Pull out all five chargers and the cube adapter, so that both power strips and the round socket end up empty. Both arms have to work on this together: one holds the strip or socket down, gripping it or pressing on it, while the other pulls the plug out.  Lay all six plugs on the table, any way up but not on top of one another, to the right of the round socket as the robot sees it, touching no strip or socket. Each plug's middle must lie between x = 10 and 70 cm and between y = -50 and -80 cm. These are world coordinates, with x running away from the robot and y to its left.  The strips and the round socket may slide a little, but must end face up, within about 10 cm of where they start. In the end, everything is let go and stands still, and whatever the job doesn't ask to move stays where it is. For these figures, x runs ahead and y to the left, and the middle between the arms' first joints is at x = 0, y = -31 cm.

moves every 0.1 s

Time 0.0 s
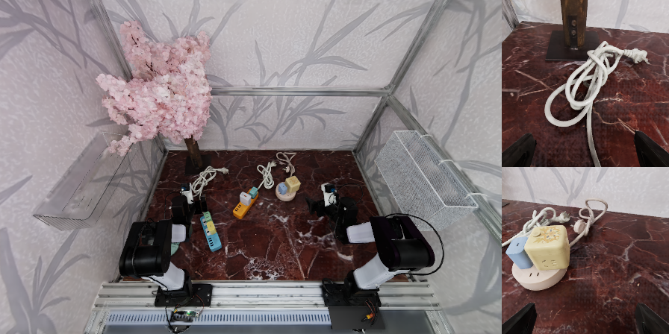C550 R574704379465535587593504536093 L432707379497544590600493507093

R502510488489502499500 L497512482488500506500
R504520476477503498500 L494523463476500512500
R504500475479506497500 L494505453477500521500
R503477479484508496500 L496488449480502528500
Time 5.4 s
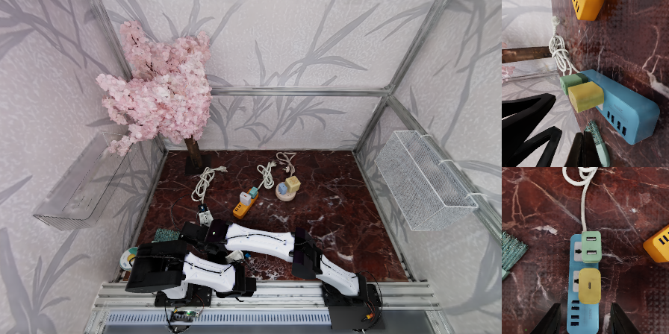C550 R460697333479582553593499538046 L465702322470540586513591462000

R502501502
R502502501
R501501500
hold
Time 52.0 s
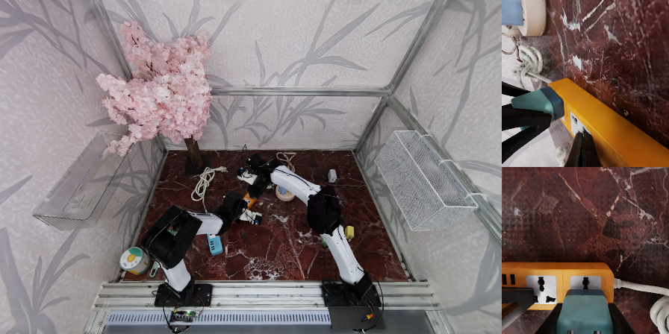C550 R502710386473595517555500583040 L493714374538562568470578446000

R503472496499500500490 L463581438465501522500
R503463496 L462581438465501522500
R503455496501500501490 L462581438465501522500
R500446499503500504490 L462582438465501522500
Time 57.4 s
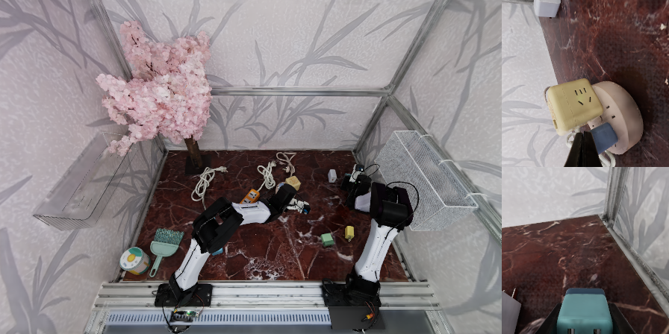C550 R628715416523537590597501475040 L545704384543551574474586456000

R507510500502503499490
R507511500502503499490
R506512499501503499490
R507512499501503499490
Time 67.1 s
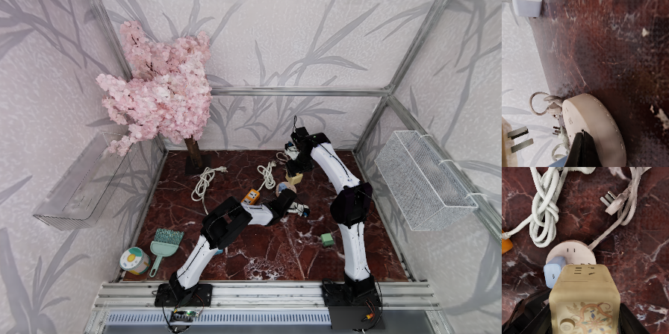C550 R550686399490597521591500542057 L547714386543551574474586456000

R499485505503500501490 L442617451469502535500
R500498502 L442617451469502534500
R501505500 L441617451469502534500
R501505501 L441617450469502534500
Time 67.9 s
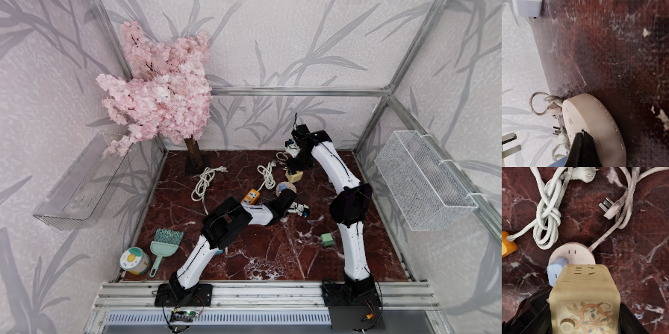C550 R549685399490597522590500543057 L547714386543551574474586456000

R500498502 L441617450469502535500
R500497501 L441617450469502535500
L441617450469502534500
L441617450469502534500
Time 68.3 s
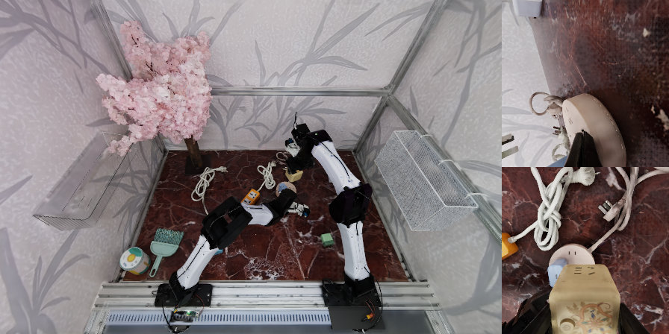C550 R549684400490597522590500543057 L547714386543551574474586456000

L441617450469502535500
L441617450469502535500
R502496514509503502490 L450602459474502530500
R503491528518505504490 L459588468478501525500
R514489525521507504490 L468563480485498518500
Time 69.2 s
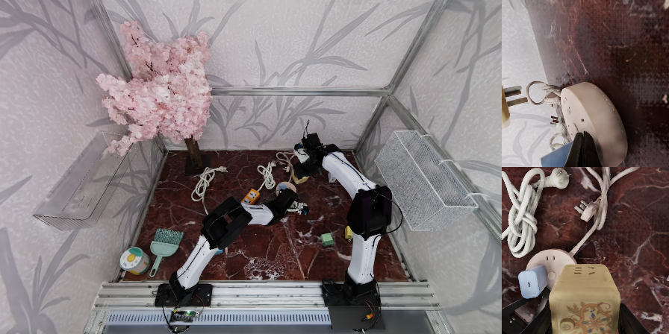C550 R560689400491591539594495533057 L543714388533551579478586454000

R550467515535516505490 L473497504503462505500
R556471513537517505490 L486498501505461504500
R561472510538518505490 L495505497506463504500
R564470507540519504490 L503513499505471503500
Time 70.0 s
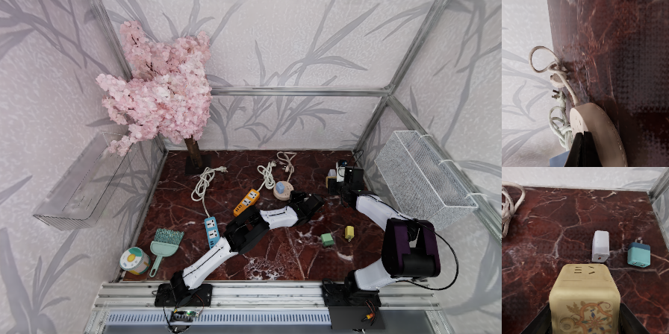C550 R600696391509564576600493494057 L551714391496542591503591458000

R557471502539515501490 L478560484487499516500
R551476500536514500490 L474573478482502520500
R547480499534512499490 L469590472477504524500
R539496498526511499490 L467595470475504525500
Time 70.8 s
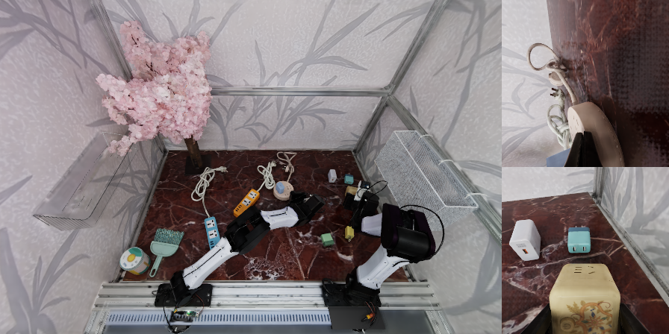C550 R623711385527545585596498471057 L551714391495542591503591458000

R504502497506502500490 L464601467474505526500
R503502495504502501490 L464601467474505526500
R502502495 L464601467474505526500
R502502494 L464601467474505526500
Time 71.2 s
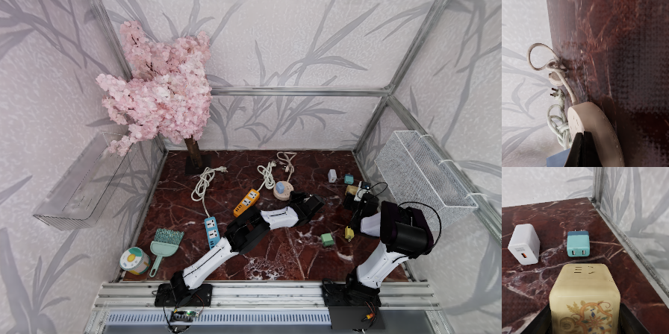C550 R624711385527542587596499470057 L551714391495542591503591458000

R502502494 L464601467474505526500
R502501494 L464601467474505526500
R502501494 L464601467474505526500
R501501495500501501518 L464601468474505526500
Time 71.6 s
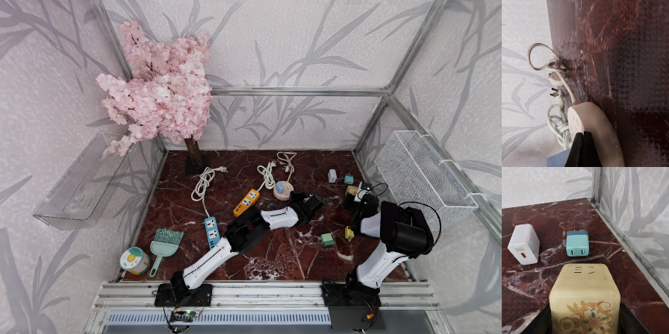C550 R624711385528541587595500470058 L551714391495542591503591458000

R501500496500501500518 L464601467474505526500
R501500497500501500516 L464601467474505526500
R501498499 L464601467474505526500
R501496501 L464601467474505526500
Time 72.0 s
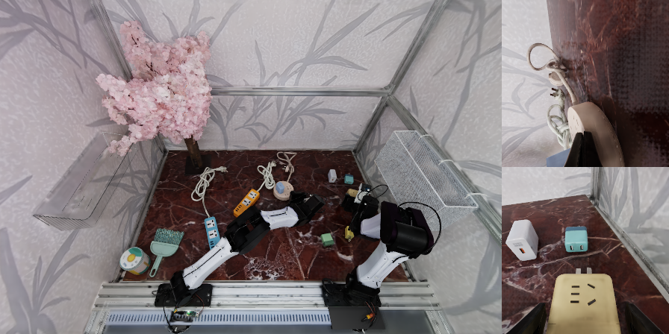C550 R624712383528542586595500469074 L551714391495542591503591458000

R501496502 L464601467474505526500
R501496502 L465601467474505526500
R500496502 L464601467474505526500
R500496502 L464601467474505526500
R500496502 L464601467474505526500
R500496502 L464601467474505526500
R500496502 L464601467474505526500
R500496502 L464601467474505526500
R501496501 L464601467474505526500
R501496501 L464601468474505526500
R501496501 L464601467474505526500
R500496502 L464601467474505526500
R501497501 L464601467474505526500
R501497501 L464601467474505526500
R501497501 L464601467474505526500
R500498501 L464601467474505526500
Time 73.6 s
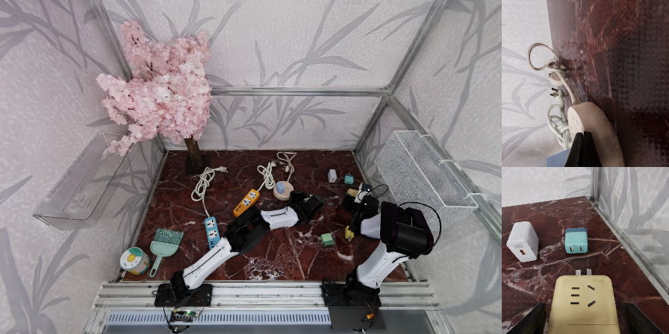C550 R624712384528541587595500469074 L551714391495542591503591458000

L464601467474505526500
L464601467474505526500
L464601467474505526500
R495509487491500503500 L464601467474505526500
R491518474482500506500 L464601467474505526500
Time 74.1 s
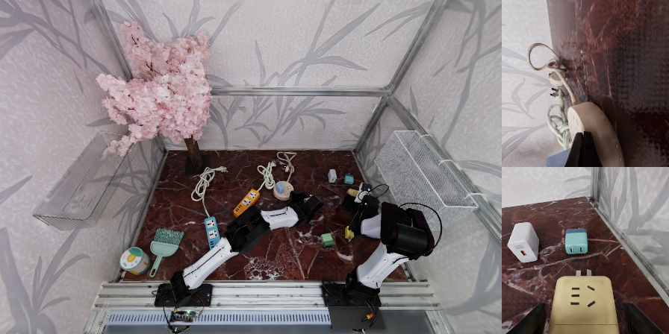C550 R624710383528542586595500469074 L551714391495542591503591458000

R486511476479498506500 L464601467474505526500
R482508480477496507500 L464601467474505526500
R472509500474492507500 L464601468474505526500
R462510517472488506500 L464601467474505526500
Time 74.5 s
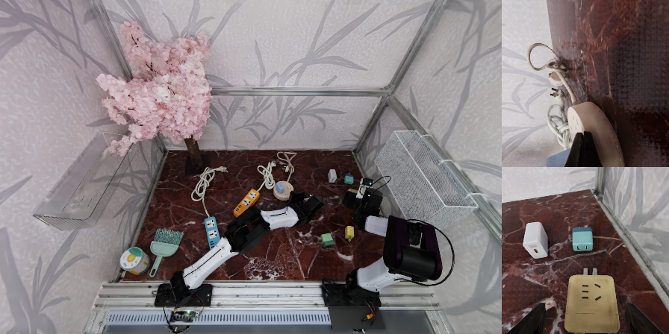C550 R619703384523553582596500473074 L551714391495542591503591458000

R450515526469485506500 L464601467474505526500
R446523523465484505500 L464601468474505526500
R440533514460483504500 L464601467474505526500
R438535506459483503500 L464601467474505526500
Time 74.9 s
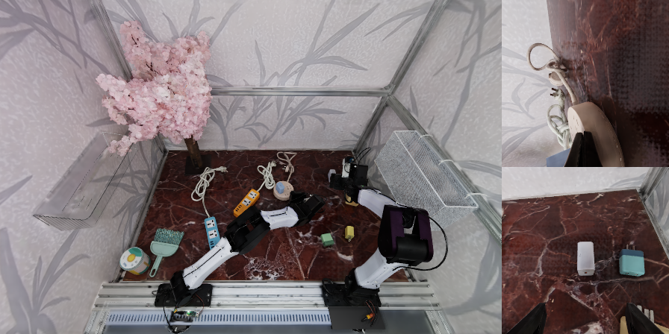C550 R602698401507568573600500491074 L551714391495542591503591458000

R434532495459482501483 L464601467474505526500
R432529487459482499483 L464601467474505526500
R431526476459481497483 L464601467474505526500
R432524469459481495492 L464601467474505526500
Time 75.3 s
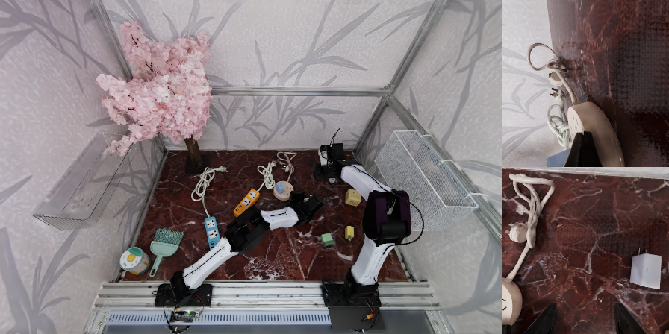C550 R582696407496582557600499508054 L551714391495542591503591458000

R435522458459481493491 L464601467474505526500
R438521451459481491495 L464601467474505526500
R438519449464481491500 L464601467474505526500
R438518451469481490500 L464601467474505526500
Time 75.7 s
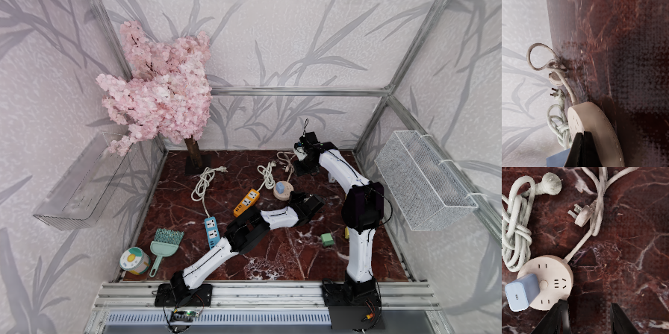C550 R554693403490594532595499531045 L551714391495542591503591458000

R445522456475483491500 L464601467474505526500
R453526463480485492500 L464601467474505526500
R475531466482490492500 L464601467474505526500
R491533470483493493500 L464601468474505526500
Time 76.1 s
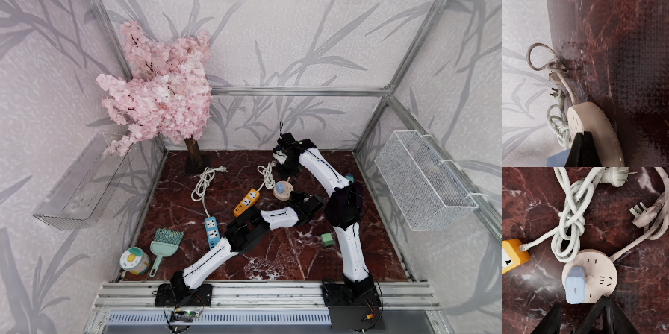C550 R537693397489597522589499546045 L551714391495542591503591458000

R502529476485496493500 L464601467474505526500
R506525481487498494500 L464601467474505526500
R506523484489498495500 L464601467474505526500
R506522485490499496500 L464601467474505526500
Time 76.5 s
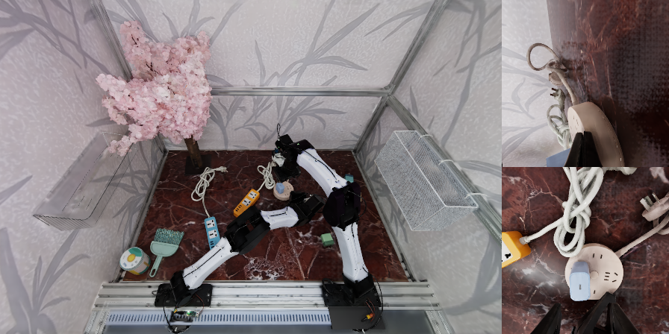C550 R536695395491598519588500547045 L551714391495542591503591458000

R506521486490499496500 L464601467474505526500
R505521486490499496500 L464601467474505526500
R505520487490499496500 L464601467474505526500
R504517489492499497500 L464601467474505526500
R503509493496499498500 L464601467474505526500
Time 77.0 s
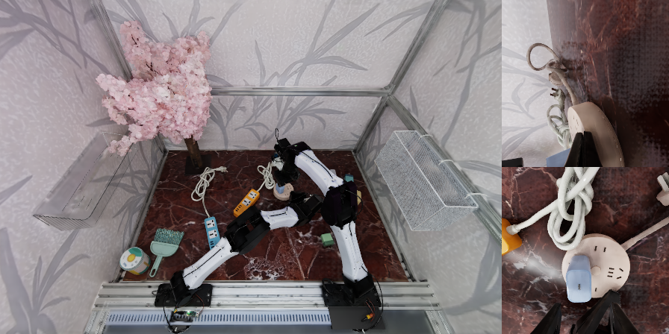C550 R538701392495599511588500547045 L551714391495542591503591458000

R501500497 L464601467474505526500
R500497499 L464601467474505526500
R499495500 L464601467474505526500
R499495500 L464601467474505526500
R500495501 L464601467474505526500
R500495501 L464601467474505526500
R500495501 L464601467474505526500
R499495500 L464601467474505526500
R499496500 L464601467474505526500
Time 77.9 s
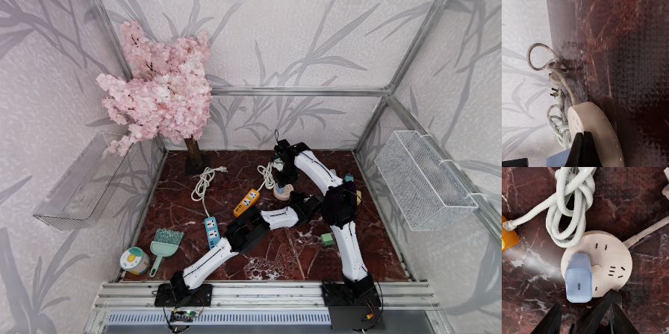C550 R538701392495599509588500548045 L551714391495542591503591458000

R500495501 L464601467474505526500
R500495501 L464601467474505526500
R499494502 L464601467474505526500
R499495502 L464601467474505526500
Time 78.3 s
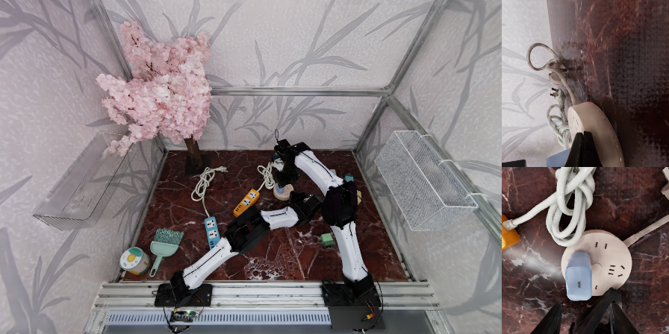C550 R538701391495599510588500548045 L551714391495542591503591458000

R499497502 L464601467474505526500
L464601467474505526500
L464601467474505526500
L464601467474505526500
R493504508502499501500 L464601467474505526500
R486508515504499502500 L464601467474505526500
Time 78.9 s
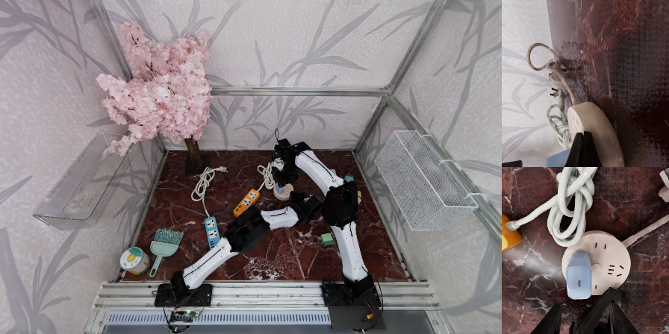C550 R538699392494599512588500548045 L551714391495542591503591458000

R485515516504499502500 L464601467474505527500
R486527513 L464601467474505526500
R491541504497499499500 L464601467474505526500
R496548498494499497500 L464601467474505526500
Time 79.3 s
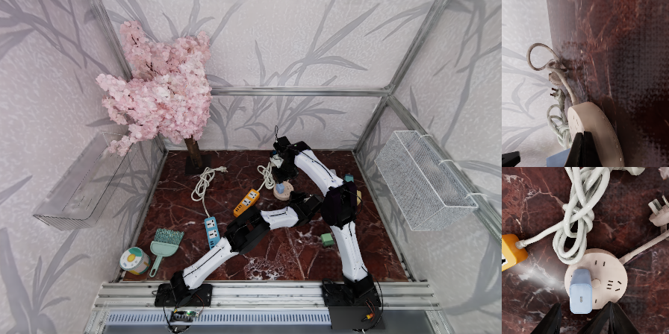C550 R535700396491598518588499548045 L551714391495542591503591458000

R499548493492499496500 L464601467474505526500
R500542492492499496500 L465601467474505526500
R499534494494499497500 L464601467474505526500
R499530494494499497500 L464601467474505526500
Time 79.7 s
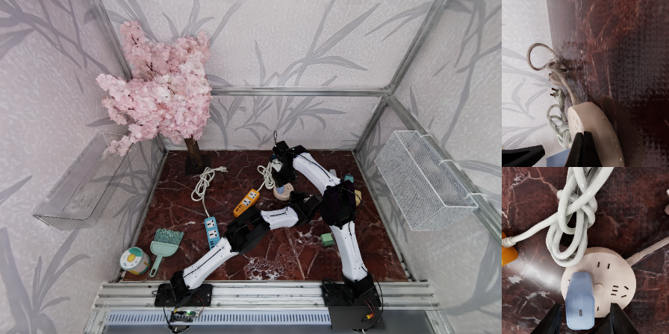C550 R536705395493599515588499548045 L551714391495542591503591458000

R499527495495499498500 L464601467474505526500
R498525495495499498500 L464601467474505526500
R499523495495499498500 L464601467474505526500
R499520495495499498500 L464601467474505526500
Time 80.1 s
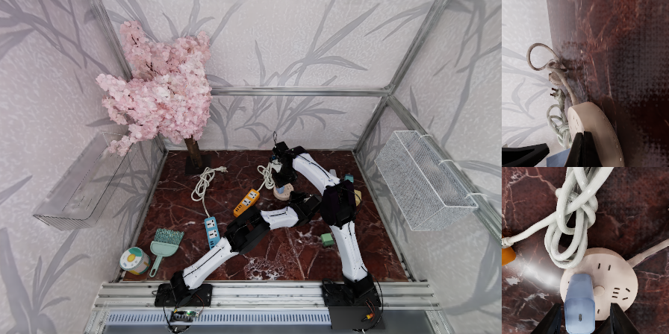C550 R536707395493599514588499548045 L551714391495542591503591458000

R499519495495499498460 L464601467474505526500
R499517495496499498460 L464601467474505526500
R500516496496500497474 L464601467474505527500
R502516496496500497474 L464601467474505527500
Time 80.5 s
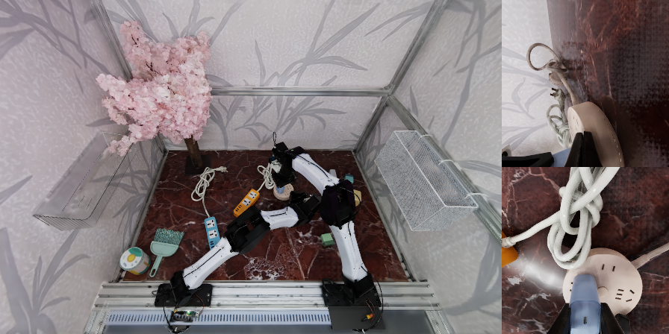C550 R535707395492599513587501549026 L551714391495542591503591458000

R502516496496500497474 L464601467474505527500
R503510493495500497490 L464601467474505526500
R504503490495500497490 L464601467474505526500
R504494490496500497490 L464601467474505527500
R503485491497500498490 L464601467474505527500
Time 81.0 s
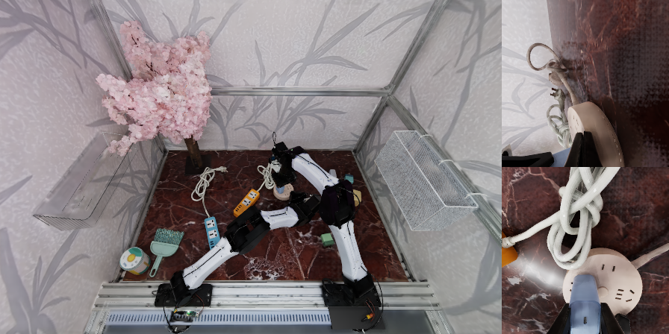C550 R535707395492599513587500549026 L551714391495542591503591458000

R503476492 L464601467474505527500
R503467492499500499490 L464601467474505527500
R503459494502500501490 L464601468474505527500
R501450497505500502490 L464601468474505527500
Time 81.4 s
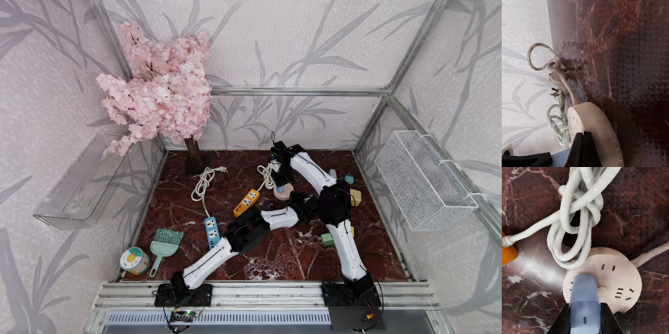C550 R535706395494599510587500549026 L551714391495541591503591459000

R499445500507500504490 L464601467473505527500
R498440505510500505490 L464601468473505526500
R499442504510500505490 L465602467473506526500
R499446504510500505490 L465601468473506526500
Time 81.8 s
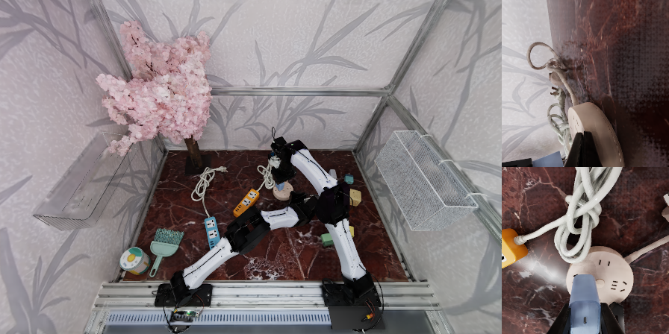C550 R534700396492599512587501549026 L551714391494541591503591459000

R501461500507500503490 L465601468473506526500
R502471497505500502490 L465601468473506526500
R502473498505500502490 L465601468473506526500
R501472499506500502490 L465601468473506526500
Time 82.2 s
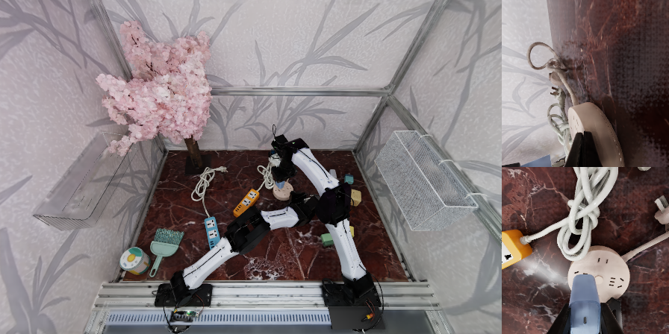C550 R534697396492599514587501549026 L551714391494541591503591459000

R501474499505500502490 L465601468473506526500
R501481499504500501490 L465601468473506526500
R500492500 L465601468473506526500
L465601468473506526500
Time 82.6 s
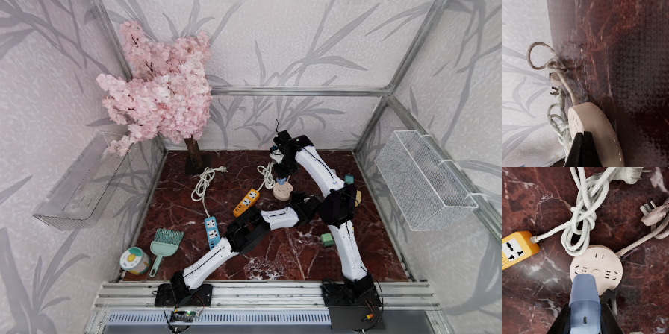C550 R534690396490598518587500549026 L551714391494541591503591459000

R499504501 L465601468473506526500
R499504501 L465601468473506526500
R499504502 L465601468473506526500
R499504502 L465601468473506526500
R499503502 L465601468473506526500
R500504501 L465601468473506526500
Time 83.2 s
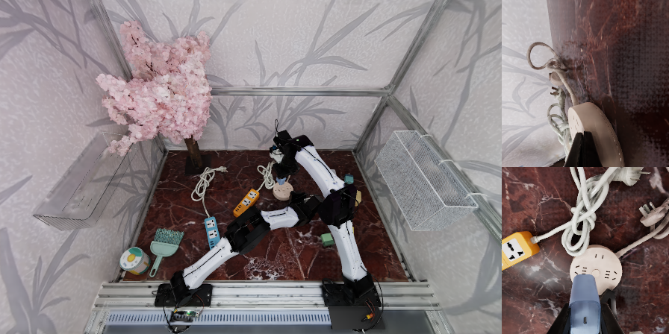C550 R534690396490598519587500549026 L551714391494541591503591459000

R500505501 L465601468473506526500
R500507500 L465601468473506526500
R500507500 L465601468473506526500
R500506500 L466601468473506526500
R500506500 L465601468473506526500
R500506500 L465601468473506526500
